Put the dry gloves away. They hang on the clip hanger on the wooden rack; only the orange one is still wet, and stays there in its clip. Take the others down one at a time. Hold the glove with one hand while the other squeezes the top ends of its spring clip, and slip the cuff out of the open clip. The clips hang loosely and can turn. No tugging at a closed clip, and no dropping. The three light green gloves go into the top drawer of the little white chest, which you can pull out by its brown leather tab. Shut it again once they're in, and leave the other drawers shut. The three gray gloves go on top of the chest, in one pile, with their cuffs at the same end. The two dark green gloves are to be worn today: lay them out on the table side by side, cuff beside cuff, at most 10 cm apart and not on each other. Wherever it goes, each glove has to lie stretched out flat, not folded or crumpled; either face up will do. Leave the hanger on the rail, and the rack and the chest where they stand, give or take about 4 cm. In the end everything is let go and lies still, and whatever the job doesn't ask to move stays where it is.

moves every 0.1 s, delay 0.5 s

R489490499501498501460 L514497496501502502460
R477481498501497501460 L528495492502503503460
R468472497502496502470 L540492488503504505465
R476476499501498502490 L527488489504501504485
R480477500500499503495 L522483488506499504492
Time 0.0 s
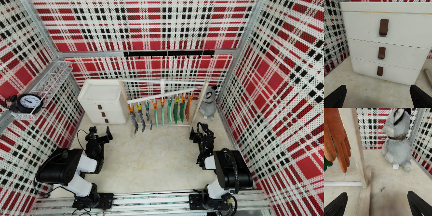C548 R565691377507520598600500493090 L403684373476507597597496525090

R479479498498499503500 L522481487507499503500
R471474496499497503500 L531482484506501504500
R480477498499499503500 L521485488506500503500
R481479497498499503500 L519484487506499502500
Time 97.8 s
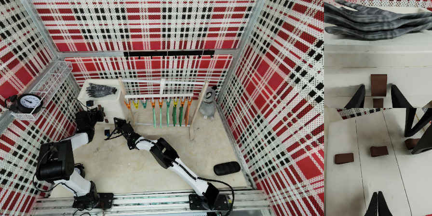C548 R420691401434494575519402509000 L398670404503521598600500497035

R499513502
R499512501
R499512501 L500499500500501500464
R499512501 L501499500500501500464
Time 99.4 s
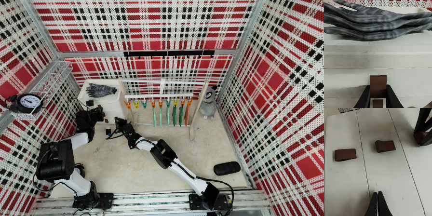C548 R419695404435491575521402507000 L399670405503521598600499497019

L500496476
L500497482
R504499504 L501497483
R506499506 L502496483
R507500507499503500500 L503496481
R507500507499503500500 L503495480
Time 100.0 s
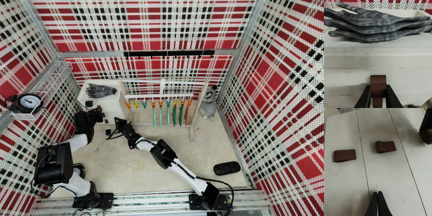C548 R418695403433491573521402507000 L398668401502521598600499498019

R508500508499503500500 L503494480502503500490
R508499509499504500500 L504494483502503500490
R509500509499504500500 L505494486502504500490
R510499510499504500500 L505494489502504500490
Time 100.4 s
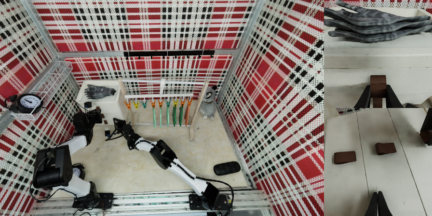C548 R417695402432491573521402507000 L398668399501522598600499499019

R510500510499504500500 L505494489502504500490
R510500510499504500500 L505493489502504500490
R509500510499504500500 L505493489502504500490
R510500510499504500500 L505493489502504500490
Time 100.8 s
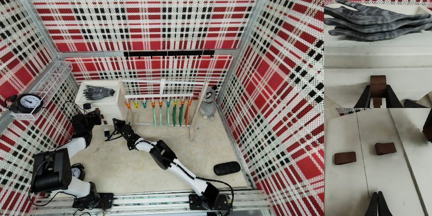C548 R416695401431491572521402507000 L397668396501522597600499500019

R510499510499504500500 L505493490503504500490
R510500510499504500500 L505493490503504500490
R512500512499505500500 L505493490503504500490
R514500515499506500500 L505493490503504500490
R517500517499507500500 L505492485503504500490
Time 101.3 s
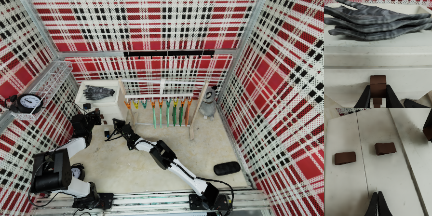C548 R416695401431491572521402507000 L397668396501523597600499500019

R519500520499508500500 L505490480503504500490
R518500519499508500500 L505489474503504500490
R518500519499508500500 L505489472503504500490
R518500518499508500500 L505490474503504500490
R517500517499507500500 L505490478503504500490
R517500517499507500500 L505490481504504500490
R517500517499507500500 L505490485504504500490
R517500517499507500500 L505490485505504500490
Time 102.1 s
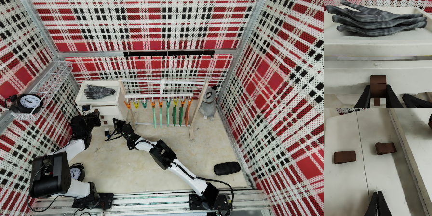C548 R417695401432491572521402507000 L397668391501523597600499499019

R517500517499507500500 L505490485505503500490
R517500517499507500500 L505490483505503500490
R517500518499507500500 L505489483505503500490
R516500517499507500500 L505490486504504500490
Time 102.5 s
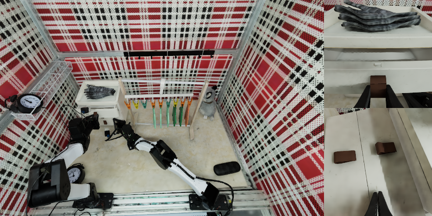C548 R417695401432491572521402507000 L398668387501524597600499499019

R515500516499507500500 L504490489504504500490
R515500515499507500500 L504490492505504500490
R515500515499507500500 L504490493505504500490
R515500515499506500500 L505489493505503500490
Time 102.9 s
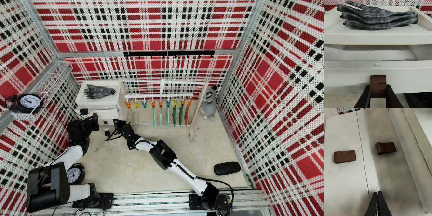C548 R417695402432491573521402507000 L398668385501524597600499500019

R515500515499506500500 L505489493505503500490
R514500515499506500500 L505490494505503500490
R514500515499506500500 L505490497504503500490
R514500515499506500500 L504491500504503500490
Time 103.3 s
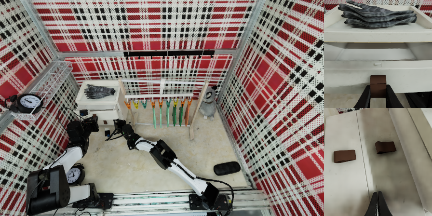C548 R417695402432491573521402507000 L398668384501525597600499499019

R514500514499506500500 L504491501504503500490
R513500514499506500500 L504492501504502500490
R512500512499505500500 L504492501503502500490
R509500509499504500500 L502493502503501500490
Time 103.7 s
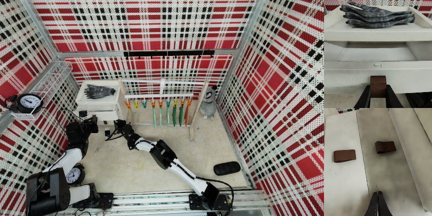C548 R417695402432491573521402507000 L398668382501524597600499499019

R506500506499503500500 L501493502
R503499503 L500493502
R502499502 L499494501
R502499501 L499494501
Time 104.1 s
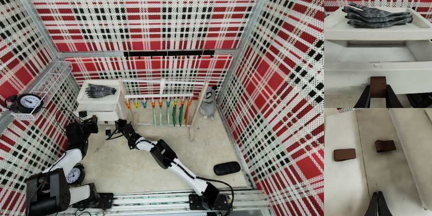C548 R419695404434491575521402507000 L398667381503523597600499497019

L499494501
L499494501
L498495501
R500498500 L498495501
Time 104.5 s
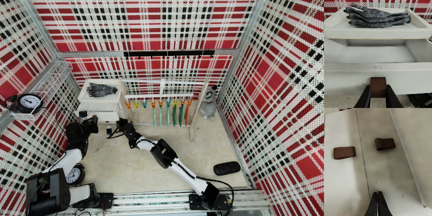C548 R421695405435491576521402506000 L399667382504522597600499496019

R499497499 L498495501
R499497499 L498496501
R499497499 L498496501
R498497499 L498496501
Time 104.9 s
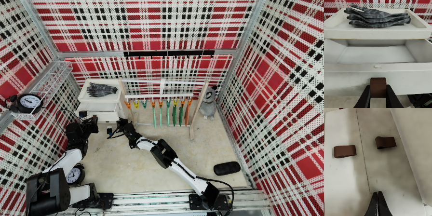C548 R421695406436491577521402506000 L399667382504522597600499496019

R498497499 L498496501
R498497499 L498497501
R498497499 L498497501
R498497499 L498497501
R498498499 L498498501
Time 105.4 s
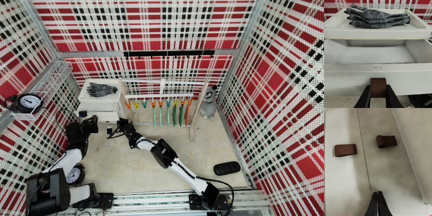C548 R421696406437491577521402506000 L399667382504522598600499496019

R498498499 L498498500
R498498499 L498498500
R498498499 L498501493
R498498499 L497503486
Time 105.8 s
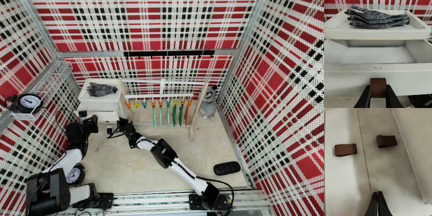C548 R421695406437492577521402507000 L399666382504521598600499496019

R498498499 L497505477
R498498498 L496507472
R498499498 L495508471
R498499498 L496510473
R498499498 L496513479496500501490
R497499497 L497516482494500501490
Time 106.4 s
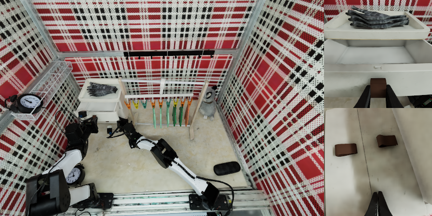C548 R422695406437492577521402507000 L399666379504520598600499496019

R498500497 L497519484494500501490
R498499498 L497520485493500501490
R497500497 L497521488493500500490
R498500498 L497521490493500500490
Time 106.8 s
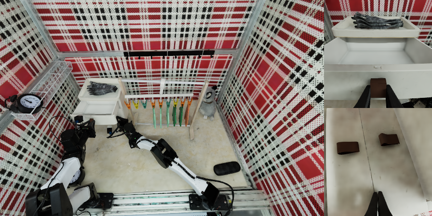C548 R422695407437492577521402507000 L398663371504515599600499496019

R498499498 L498523489492499500490
R498499498 L498523487492499501490
R498499498 L498523487492499500490
R500499500 L499521490493500500490
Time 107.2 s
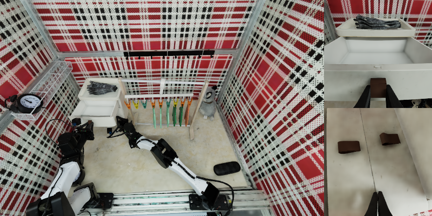C548 R422695407437492577521402507000 L398662368504514599600499496019

R502499502 L500521493493501500490
R504498503 L501521495493502500490
R504498503 L501521496493502500490
R504499504 L501520496493502500490
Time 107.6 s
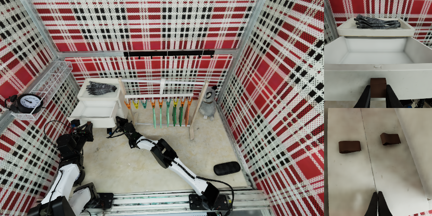C548 R421695405435492576520402508000 L397662366503515599600499497019

R504499504 L501520496493502500490
R504498504 L501520496493502500521
R504498504 L501520496493502500521
R504498504 L501520496493501500518
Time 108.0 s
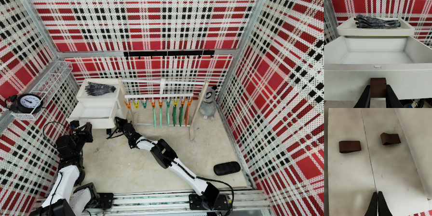C548 R420695405435492575520402508000 L397662365502515599600499498019

R499498498 L501534498488501498500
R493498492 L500542499485500497500
R491498490 L499541499485499496500
R492498491 L499537498486499496500
R494498493 L500530497488499496500
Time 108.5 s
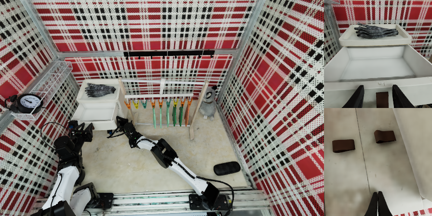C548 R423695408438492578521402507000 L397656364504507600600503496039

R494499494 L499522497491499497500
R494498494 L499515498494499497500
R495499494 L499509499496499498500
R495499495 L499504500
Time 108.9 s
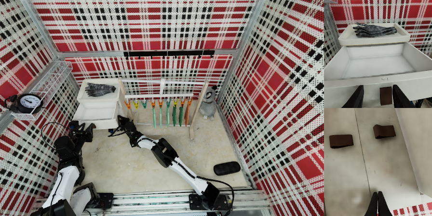C548 R424695409439492579521402507000 L397661365504512599600502495040

R497500497
R498501498
R499501500 L500497500
L500497500
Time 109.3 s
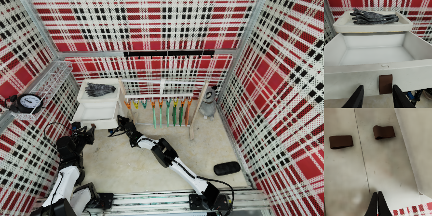C548 R423695408438492578521402507000 L398667364505520598600499495040

L500497500
R500502500 L500497500
R501503500 L500497500
R501503501 L500497500
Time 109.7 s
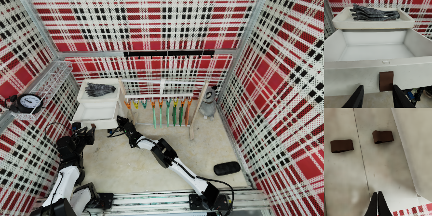C548 R422695407438491578522403506000 L397668364504521598600499496040

R501503500 L500497500
R501503501 L500497500
R501503501 L500497500
R501503501 L500497500
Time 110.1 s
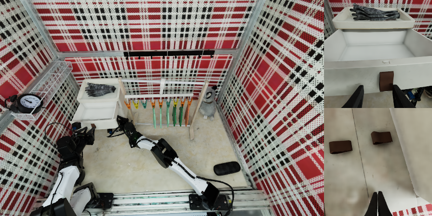C548 R422694407437491577522403506000 L397667364504521598600499496040

R501503501 L500497500
R501503501 L500498501
R501503501
R501503501
R501503500
R501503500
R500503500
R501504495498500498500
R501504490497499496500
R502502484496499494500
R500488479497498496500
R501475476498497497500
R502472474498497497500
R507476473497497496500
R511482473497498496500
R514488471496498495500
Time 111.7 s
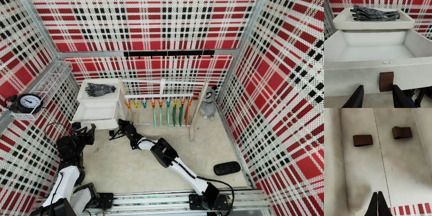C548 R425703404437502577513402513000 L397667364504521598600499496040

R514490470496497495500
R516488468495496496540
R518485467493494497540
R521482468487493499528
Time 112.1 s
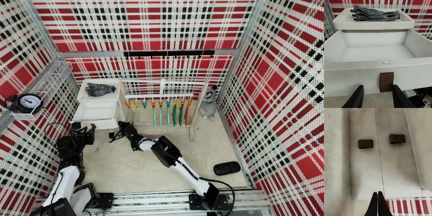C548 R428699397435510576507402518000 L397667364504520598600499496040

R522480469481493501500
R524480471476496502500
R526484472473499501500
R530489474471504500500
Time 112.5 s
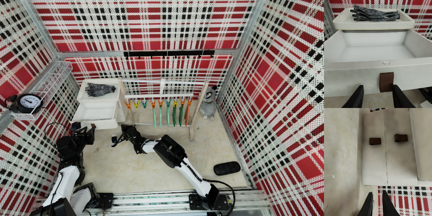C548 R435700387435520573499403525038 L397667364504520598600499496040

R533494475470508499500
R535495474470511498500
R537494474471514498500
R538491475473517499500
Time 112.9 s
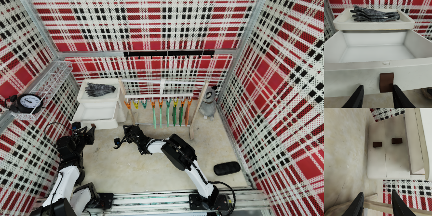C548 R442691378430531565498409541041 L397667364504520598600499496040

R540488476474520499500
R532497483480516498500
R530493484483517499500 L506497490505499503500
R529487484484518501500 L511494480509497506500
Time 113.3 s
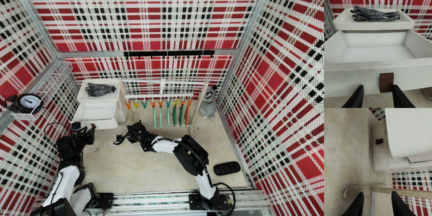C548 R450684371435545561504422562041 L397667364504520598600499496040

R524485486488516501500 L511495479509497506500
R522474488491516505500 L522500483507500506500
R521468491493517507500 L529506490505503506500
R520469492493517507500 L534513491503504505500
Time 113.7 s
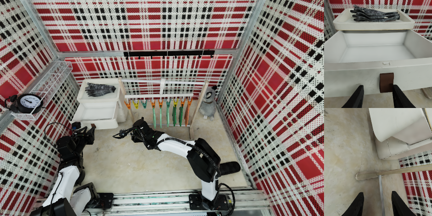C548 R460679367443556561516435574041 L397667364504520598600499496040

R518465493494517510500 L534514491503504505500
R516464494495517512500 L533510491504504505500
R514467495496515512500 L530509492504504504500
R511466498497514514500 L530510492503504504500
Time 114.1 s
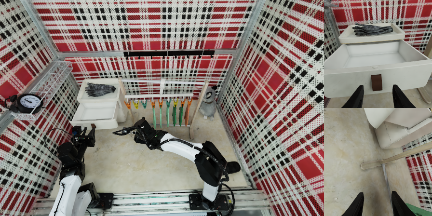C548 R467675363451561562529444578041 L405661358505506600600507495040

R509464500498513516500 L531510492502505504500
R507466500499512516500 L529510493501505504500
R506463502500511518500 L530512493500505504500
R504461504501510520500 L532514494499504504500
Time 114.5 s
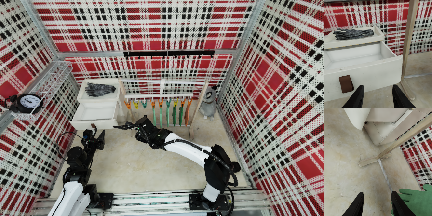C548 R472667362455560566545452575041 L420662355516502599598511484040

R503462506502509519500 L531517495498504505500
R503461507502507520500 L530518497497503506500
R503462508502506521500 L531516498497502506500
R504462509502506521500 L532513498497501506500
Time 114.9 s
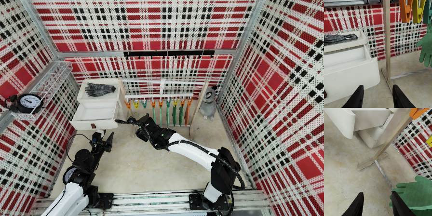C548 R474660361454556569559460571041 L432661353525499597596513475040

R507460509503506522500 L534508500499500506500
R510461508503506522500 L533500504501497505500
R511465507502506521500 L529497506502496504500
R519468509502510519500 L529497507502494504500
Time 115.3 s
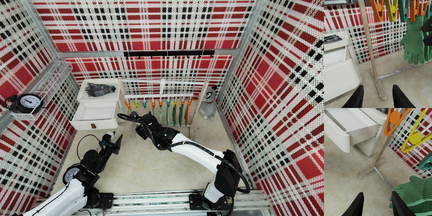C548 R474652362450547573569471566041 L445666351535504594592516465040

R526472511501514517500 L529498508503492504500
R525479510500514513500 L523496507503492503500
R528484513502518510500 L523498509504490502500
R528490515503521509500 L524499511504488501500
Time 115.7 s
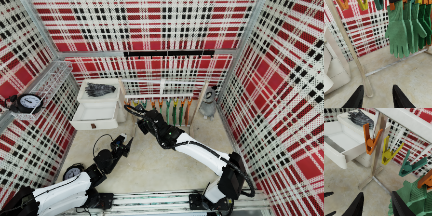C548 R477641365447535577577483561041 L460671351538512592589522460040

R524494513503518507500 L522500509504489501500
R524496515504520507500 L523499510504487499500
R523496516506521508500 L522496512505485496500
R519496514506519508500 L519497511505486496500
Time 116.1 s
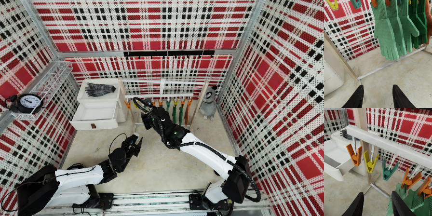C548 R482634368452527583585494552041 L471672354534513593590526464040

R513499510505513506500 L516498510504486495500
R508500507503508504500 L511497508504486493500
R504503505501505502500 L513496508504487492500
R502504504500504501500 L510499506503489494500
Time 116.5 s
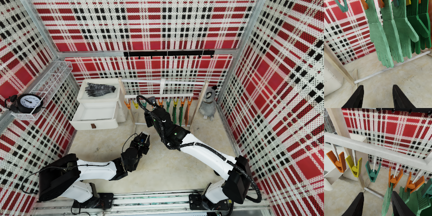C548 R488634372465522591593497536041 L482672357524510596593527474040

R501505503500503500500 L506501504502490494500
R501505503 L504501503502492494500
R500506503 L505502503501493495500
R500506502 L505504502501494496500
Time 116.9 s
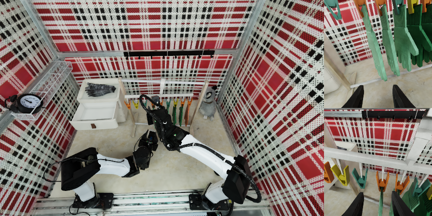C548 R491632374472517595596500528041 L490671361513503599597521486040

R500505501 L505505502500495496500
L505506502500495497500
L505506501500496498500
L503507500
